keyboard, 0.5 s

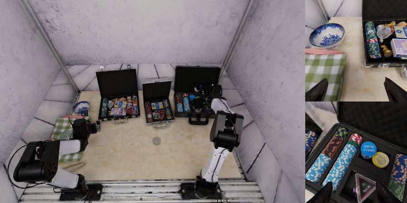R 305 752 654, -26 71 65, 92 -3 40, 67. L -402 794 509, -15 48 86, 99 5 14, 89. Camera 884, 0 76 65, 100 0 0

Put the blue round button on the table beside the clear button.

R> d30 f8 w41 q1 x5
